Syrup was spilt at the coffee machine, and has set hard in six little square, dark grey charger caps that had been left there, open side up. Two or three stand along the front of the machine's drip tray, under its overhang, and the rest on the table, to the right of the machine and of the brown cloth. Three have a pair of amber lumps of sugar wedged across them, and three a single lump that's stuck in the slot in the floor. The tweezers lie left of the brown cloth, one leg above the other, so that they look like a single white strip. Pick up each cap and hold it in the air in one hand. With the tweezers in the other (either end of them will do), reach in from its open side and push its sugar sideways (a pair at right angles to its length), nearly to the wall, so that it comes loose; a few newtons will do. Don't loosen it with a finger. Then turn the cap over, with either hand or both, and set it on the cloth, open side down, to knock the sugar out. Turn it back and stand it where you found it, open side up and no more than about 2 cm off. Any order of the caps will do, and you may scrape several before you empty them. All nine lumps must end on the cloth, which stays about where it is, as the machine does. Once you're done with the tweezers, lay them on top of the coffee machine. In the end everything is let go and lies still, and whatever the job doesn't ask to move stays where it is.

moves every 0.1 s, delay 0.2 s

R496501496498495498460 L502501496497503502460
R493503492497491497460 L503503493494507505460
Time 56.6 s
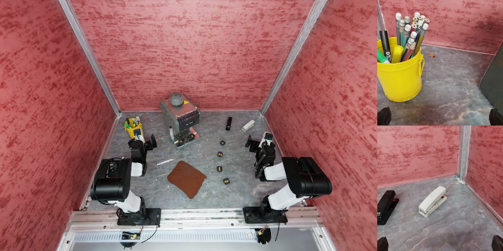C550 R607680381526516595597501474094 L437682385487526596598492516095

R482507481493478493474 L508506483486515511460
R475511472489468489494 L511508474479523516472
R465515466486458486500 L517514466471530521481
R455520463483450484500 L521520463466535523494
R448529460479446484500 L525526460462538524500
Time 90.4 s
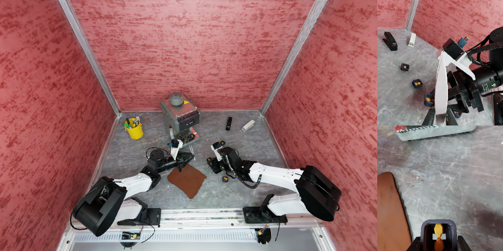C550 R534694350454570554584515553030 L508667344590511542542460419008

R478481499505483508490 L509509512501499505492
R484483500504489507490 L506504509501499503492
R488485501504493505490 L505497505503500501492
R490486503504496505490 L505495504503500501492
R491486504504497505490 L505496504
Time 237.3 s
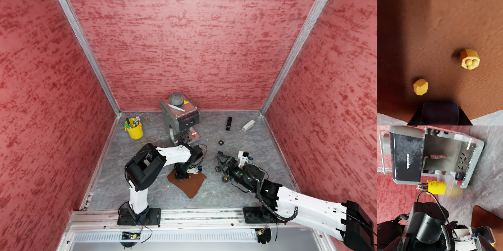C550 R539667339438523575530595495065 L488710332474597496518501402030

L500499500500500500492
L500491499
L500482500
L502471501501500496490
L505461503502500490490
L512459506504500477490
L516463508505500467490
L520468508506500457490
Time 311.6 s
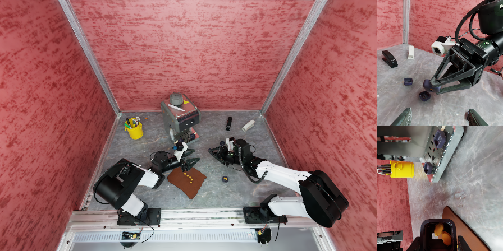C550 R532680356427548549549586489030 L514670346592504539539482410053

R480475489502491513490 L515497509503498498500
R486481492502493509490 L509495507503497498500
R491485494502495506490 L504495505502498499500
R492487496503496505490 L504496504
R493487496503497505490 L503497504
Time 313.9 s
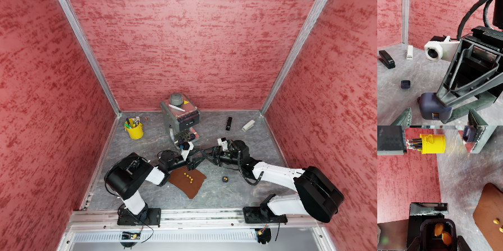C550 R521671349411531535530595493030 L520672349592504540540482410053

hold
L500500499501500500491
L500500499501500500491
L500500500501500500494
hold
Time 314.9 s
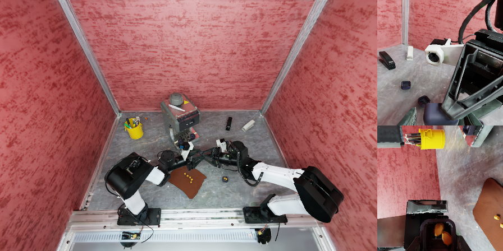C550 R520672347411531533530595493030 L520672349592503540540483410039

L499501499499500500492
L499501500499500500492
L499501500499500500492
R500499500501500500537
R500499500501500500537
R508497497501500500524
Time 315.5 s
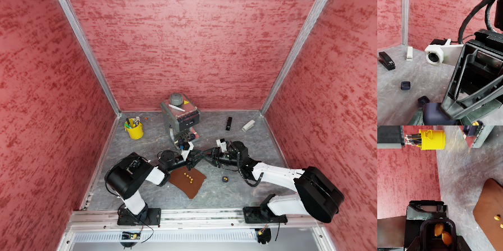C550 R520671347411531534530595493030 L520671349592503540540483410030

R516496494
R528493488
R537494484
R532500483497498497500 L493506497500499502490
R523507484495496496500 L486511495501499505490
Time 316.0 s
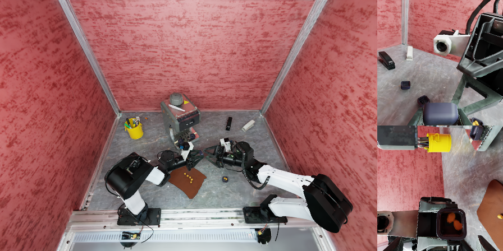C550 R525666346411526537527596496065 L520672349592503540540483410030

R510514488493495495500 L468524489503499512490
R505517491493496495500 L453531487507499518490
R501515493495496496500 L445539483506501522490
R501511495496497497500 L446546479504503526490
R501509496497497498500 L458544479500505525490
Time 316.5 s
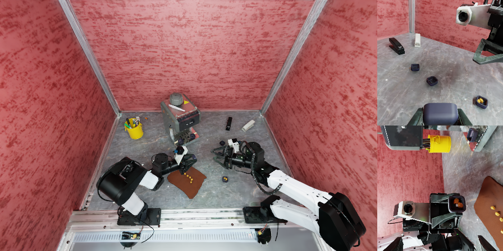C550 R533664343411528537528596496065 L508679346589514544546488412030

R501508497497498498500 L466543478497507523490
R501507498 L476538480494507519490
R501506499 L481536481492506517490
R500504500 L480534481488506521490
R500503500 L477533483486505527490
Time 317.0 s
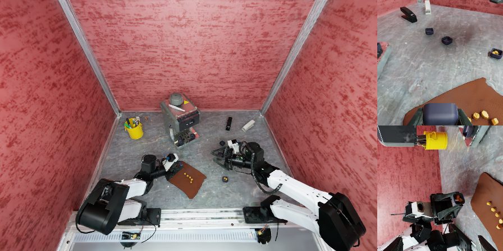C550 R533665342411530535530595494065 L493690342582534546549501413030

L481525488484504533490
L485522489482503538490
L488521487479502542490
L488520486477501545490
L484521485476499548490
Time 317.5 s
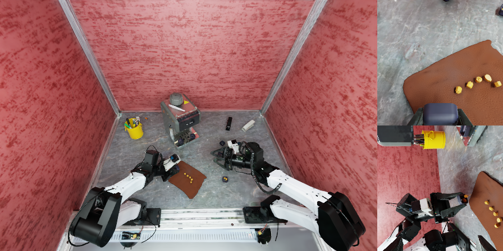C550 R533666342411531534530595493065 L488698340567566535544502410030

L480519484476498550490
L477516482477496552490
L475513481477496553490
L474509480480496548490
L473505481482496543490
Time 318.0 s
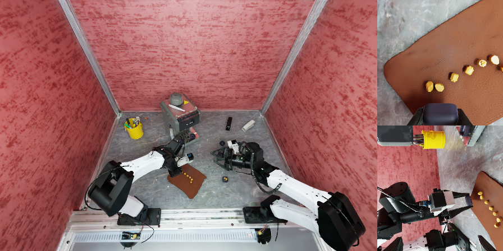C550 R533666342411531534530595493065 L490703338523597511540501408030

L472500482486496533490
L476497484489497526490
L480495487493498517490
L485495489495498512490
L488495491496499509490
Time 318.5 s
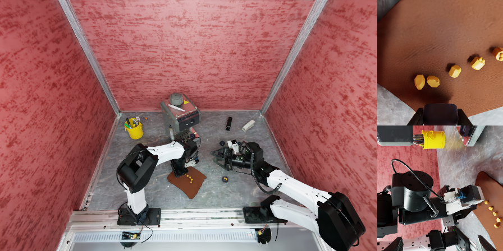C550 R533666342411531534530595493065 L487706335486599494542501409030

L491495493496499507490
L492496494496500506490
L493496494496500505490
L493497494497500505490
L495498495498500504490
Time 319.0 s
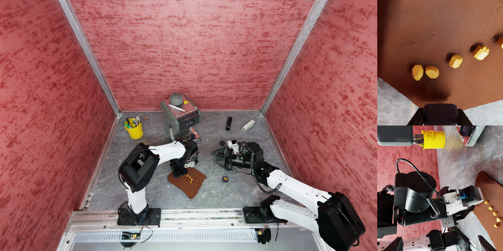C550 R533666342411531534530595493065 L485706334480598491543501410030

L497499497
hold
hold
hold
hold
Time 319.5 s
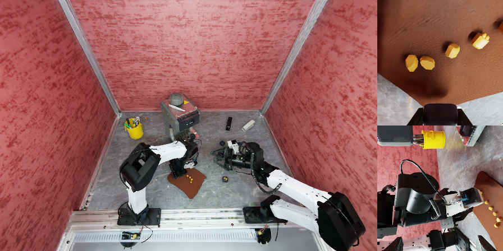C550 R533667342411531534530595493065 L483705332476596489543501410030

hold
L501504501
L501508501
L501512501
L501514501
L500514501
L499513500
L500510500
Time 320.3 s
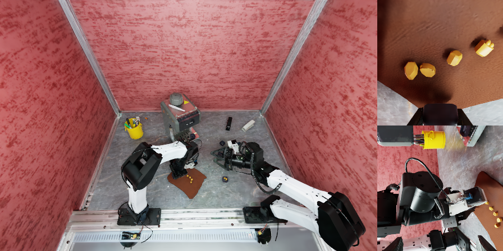C550 R533666342411531534530595493065 L484707333475596489543501410030

L499508499
L499506499500500499514
L498505498500500499509
L498505498500500499506
L498505498
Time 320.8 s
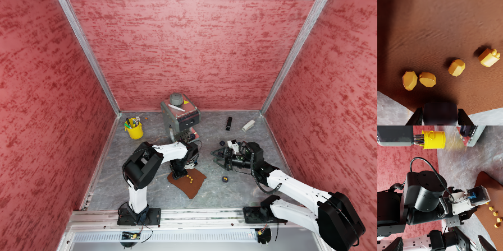C550 R533666342411531534530595493065 L484709333476596489543501410036

L499503499
hold
hold
hold
hold
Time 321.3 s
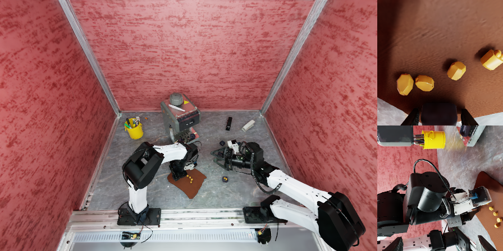C550 R533666342411531534530595493065 L483710333476596489543501410039

L501499500500501500482
L501499500500501500482
L501499500500500500490
L500499500500500500492
L500499500500500500492
